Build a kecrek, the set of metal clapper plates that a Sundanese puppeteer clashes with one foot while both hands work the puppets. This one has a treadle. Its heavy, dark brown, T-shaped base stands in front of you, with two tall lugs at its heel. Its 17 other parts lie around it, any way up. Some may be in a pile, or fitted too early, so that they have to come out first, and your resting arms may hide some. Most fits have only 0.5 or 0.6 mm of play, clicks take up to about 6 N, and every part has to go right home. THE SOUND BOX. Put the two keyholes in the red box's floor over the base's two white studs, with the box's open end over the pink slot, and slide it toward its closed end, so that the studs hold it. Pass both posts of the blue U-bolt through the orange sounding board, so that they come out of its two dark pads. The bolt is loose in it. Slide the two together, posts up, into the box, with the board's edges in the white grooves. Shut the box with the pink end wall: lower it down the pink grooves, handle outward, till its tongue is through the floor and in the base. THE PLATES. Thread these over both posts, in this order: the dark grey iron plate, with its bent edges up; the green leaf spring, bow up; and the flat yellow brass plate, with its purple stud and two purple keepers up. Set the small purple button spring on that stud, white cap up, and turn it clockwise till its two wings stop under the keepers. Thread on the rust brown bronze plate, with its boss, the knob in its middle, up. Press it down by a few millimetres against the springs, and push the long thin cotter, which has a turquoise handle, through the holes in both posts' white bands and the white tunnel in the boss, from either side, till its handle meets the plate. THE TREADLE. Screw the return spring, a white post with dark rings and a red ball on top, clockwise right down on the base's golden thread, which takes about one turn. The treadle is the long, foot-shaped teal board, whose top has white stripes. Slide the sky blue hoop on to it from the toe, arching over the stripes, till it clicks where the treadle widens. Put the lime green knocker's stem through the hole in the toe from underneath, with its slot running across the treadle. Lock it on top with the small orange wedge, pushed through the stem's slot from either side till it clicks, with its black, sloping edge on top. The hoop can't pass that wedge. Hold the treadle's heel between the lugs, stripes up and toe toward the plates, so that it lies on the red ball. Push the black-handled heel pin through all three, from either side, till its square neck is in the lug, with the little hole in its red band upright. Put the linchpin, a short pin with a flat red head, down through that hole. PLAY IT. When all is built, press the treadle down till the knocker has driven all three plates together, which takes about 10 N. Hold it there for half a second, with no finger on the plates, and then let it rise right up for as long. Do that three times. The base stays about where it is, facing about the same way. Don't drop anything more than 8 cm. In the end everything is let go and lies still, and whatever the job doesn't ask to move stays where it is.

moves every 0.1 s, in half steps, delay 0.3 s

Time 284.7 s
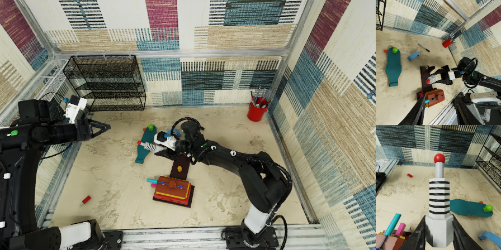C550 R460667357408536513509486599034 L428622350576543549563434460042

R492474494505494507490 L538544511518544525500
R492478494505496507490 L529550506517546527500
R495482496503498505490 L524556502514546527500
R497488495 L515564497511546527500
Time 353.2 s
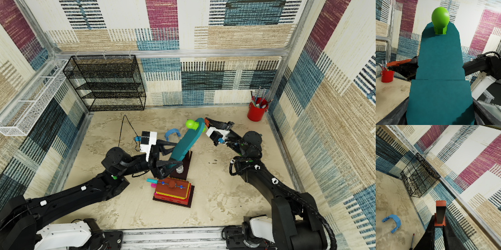C550 R512634372427482566556428541011 L490630330597481512507475403078

R499552536476510488490
R500556534474512484490
R500560534471512481490
R495542525479508485490
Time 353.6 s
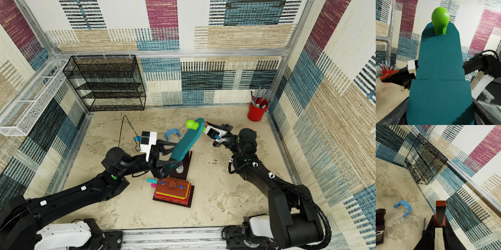C550 R514648378431498573556434551011 L490630330597481512507475403078

R495550519475506480490
R494556513472508477490
R494560510469508472490
R496566505464508468490
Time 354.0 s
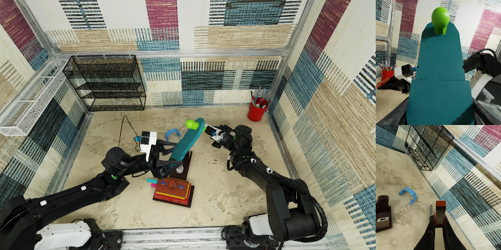C550 R515658382437514577555439557011 L490630330597481512507475403078

R499566494464508465490
R502562488464506462490
R505560478464504459490
R509558474465504458490
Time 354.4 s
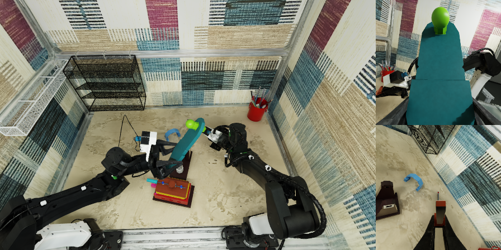C550 R516668384445535576552443564011 L490630330597481512507475403078

R514556465463502456490
R518556460463500456490
R523552457463500456490
R526548456462498458490
